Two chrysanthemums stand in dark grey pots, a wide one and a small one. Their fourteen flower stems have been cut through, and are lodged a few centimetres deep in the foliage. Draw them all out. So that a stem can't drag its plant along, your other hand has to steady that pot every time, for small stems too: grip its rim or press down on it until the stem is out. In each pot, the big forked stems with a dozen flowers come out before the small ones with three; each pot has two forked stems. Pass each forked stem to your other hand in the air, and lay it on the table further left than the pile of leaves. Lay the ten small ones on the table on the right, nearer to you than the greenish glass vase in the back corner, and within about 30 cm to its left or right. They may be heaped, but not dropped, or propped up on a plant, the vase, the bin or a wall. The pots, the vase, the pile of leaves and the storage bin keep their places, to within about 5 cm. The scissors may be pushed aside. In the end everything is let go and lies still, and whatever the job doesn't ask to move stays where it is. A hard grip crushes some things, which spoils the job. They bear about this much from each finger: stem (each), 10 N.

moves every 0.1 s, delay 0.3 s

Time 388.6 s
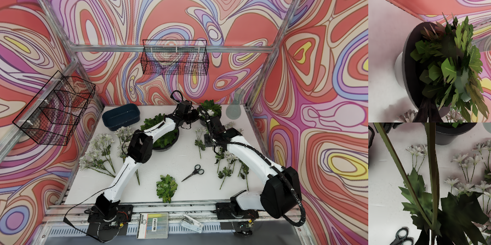C550 R543679366499585552599495509005 L533690425570548553562423487003

R516544435477507497500 L494526493493499506500
R516545435477507497500 L494526493493499506500
R517544436478507496500 L494526493493499506500
R519545446480507495500 L494526493493499506500
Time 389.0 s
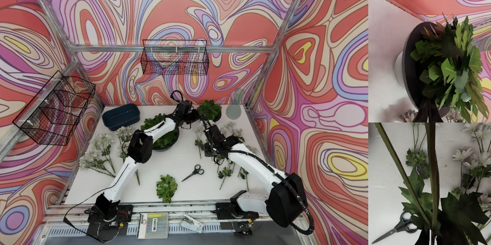C550 R541687353496591542600502506005 L533690425570548553562423487003

R520543458483506494500 L494526493493499506500
R520541466486505493500 L494526493493499506500
R518535472488504493500 L494526493493499506500
R517532475489503493500 L494526493493499506500
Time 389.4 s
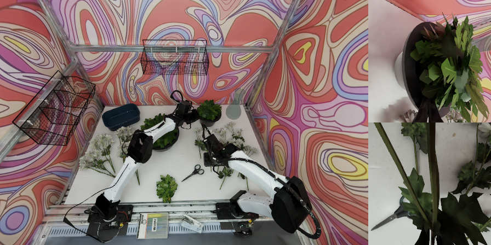C550 R541695344494594533600505503005 L533690425570548553562423487003

R518530476489503493500 L494526493493499506500
R519530476489502492500 L494526493493499506500
R520529475489502492500 L494526493493499506500
R520528475489502492500 L494526493493499506500
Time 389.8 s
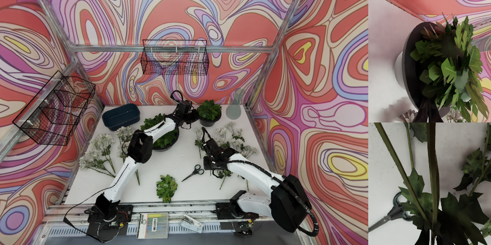C550 R541702342494595532600506501005 L533690425570548553562423487003

R520526475489502491500 L494526493493499506500
R520525475489502491500 L494526493493499506500
R521525475488502491500 L494526493493499506500
R522524474488502491500 L494526493493499506500
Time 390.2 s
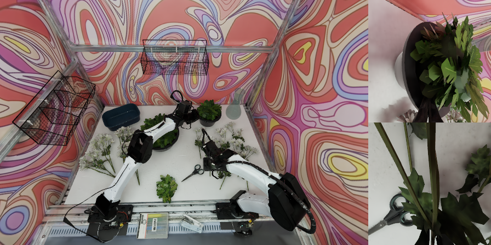C550 R541705342493594532600507501005 L533690425570548553562423487003

R522522473488502491500 L494526493493499506500
R523520473488502491500 L494526493493499506500
R523520473488502491500 L494526493493499506500
R523520472488502491500 L494526493493499506500
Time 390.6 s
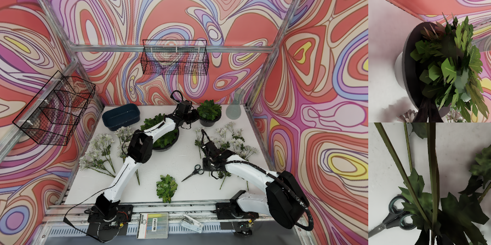C550 R540706342493594532600507501005 L533690425570548553562423487003

R523520472488502491500 L494526493493499506500
R521517475489502491500 L494526493493499506500
R516510481491502493500 L494526493493499506500
R512506486494501495500 L494526493493499506500
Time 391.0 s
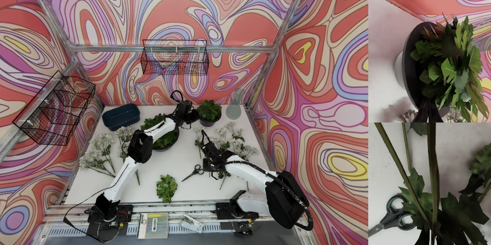C550 R541707341494595531600506501005 L533690425570548553562423487003

R509504490496501496500 L494526493493499506500
R507502494497501497500 L494526493493499506500
R504500498 L494526493493499506500
L494526493493499506500
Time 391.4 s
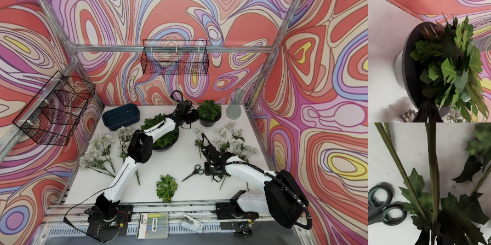C550 R545711336499597523600501500005 L533690425570548553562423487003

R500499502 L494526493493499506500
R499499502 L494526493493499506500
R499499502 L494526493493499506500
R498499502 L494526493493499506500
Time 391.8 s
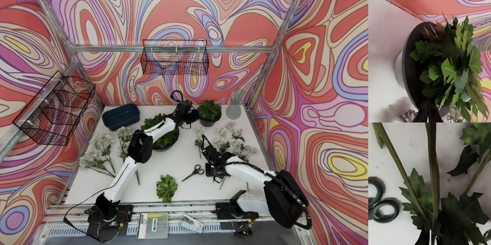C550 R546711335501598522600499500005 L533690425570548553562423487003

R498499502 L494526493493499506500
R498499502 L494526493493499506500
R498498502 L494526493493499506500
R498498502 L494526493493499506500
R498498502 L494526493493499506500
R498498502 L494526493493499506500
R499498502 L494526493493499506500
R499499502 L494526493493499506500
L494526494493499506500
L494526493493499506500
R499500501501499500519 L497512496497499503500
R499500501501499500519 L500499499500500500500
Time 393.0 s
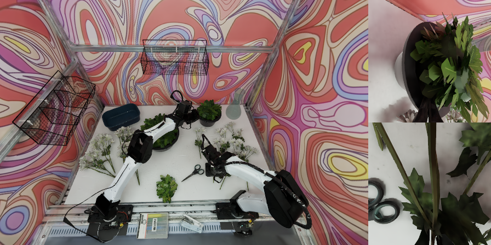C550 R546711335501598522600499499005 L533690425570548553562423487003

R500479496501500500519 L490484492
R500459491500500500509 L480469484
R501443492504500500505 L470455476
R504441491506500499500 L465441475
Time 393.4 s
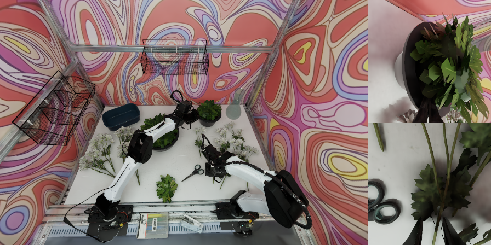C550 R546710336501597522600499499025 L533690425570548553562423487003

R509467487501500496500 L480426491509500494500
R512489486497501494500 L496410504516501489500
R511503487495501494500 L508410511519502487500
R508505490496500496500 L511421510518502488500
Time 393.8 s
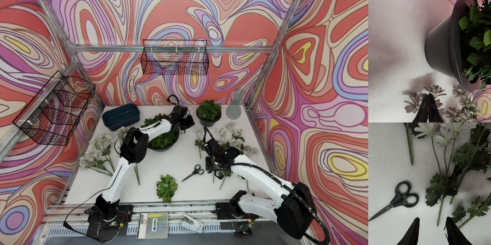C550 R543692337496595532600504500031 L521699414562564545571430501004

R504503493497500498500 L511426510517502488500
R503503494 L511425511517502488500
R502503495 L511427511517502488500
R502482501505500499500 L499417503516501488500
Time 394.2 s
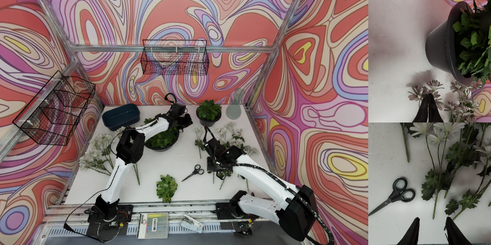C550 R545690335500595531600501499031 L519694414562564545572430501004

R501460507512500499500 L486418493514500490500
R501461508512500500500 L485443492509500493500
R501473507509501501500 L490475497505499496500
R505493501503501499500 L497506504
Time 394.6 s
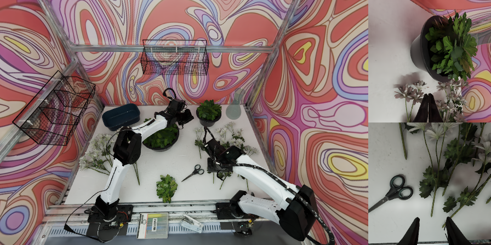C550 R545689334501595530600499500031 L520679414567555550567426493004

R504500499 L500524503497500502500
L500524503497500502500
L500522503
L500521503
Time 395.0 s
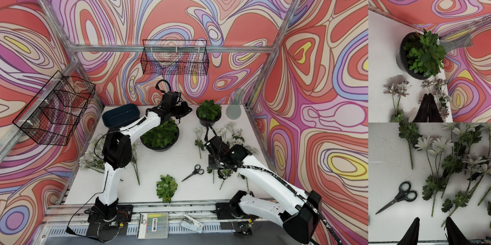C550 R545681336500592539600500500031 L517662412570547554562423487004

L500519504
L500512503
L500503502
L500497501
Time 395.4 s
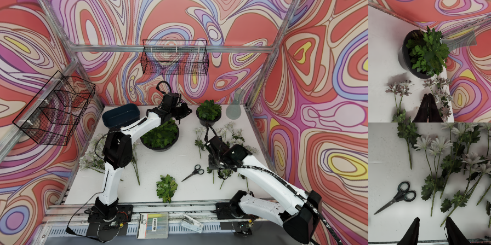C550 R546681336501592539600499500031 L517667412569549553563423489004

L501495501
L501496500
L500497500
L500497500
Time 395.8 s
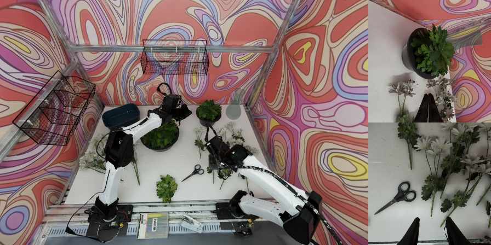C550 R546680336501592539600499500031 L516669413569550553564424489004

L500497500
L500498500
L500498500
L500497500
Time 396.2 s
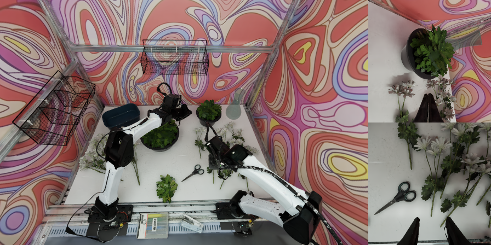C550 R546680336501592539600499500031 L516669413569549553563424489004

L500497500
L500498500
L500498500
L500498500
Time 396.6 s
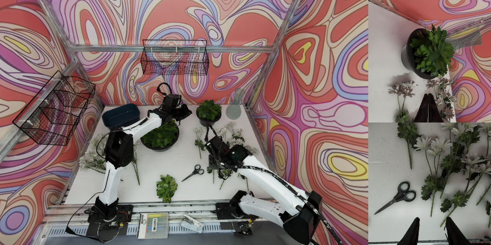C550 R546681336501592539600499500031 L516669413569549553563424489004

L500498500
L500498500
L500498500
L500498500
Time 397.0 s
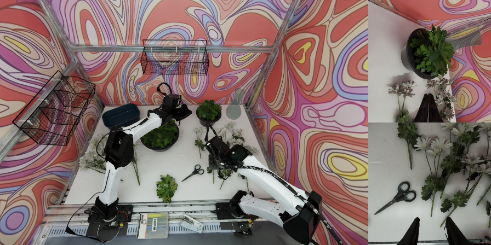C550 R546681336501592539600499500031 L516669413569549553563424489004

L500498500
L500498500
L500498500
L500498500
L500498500
L500498500
done
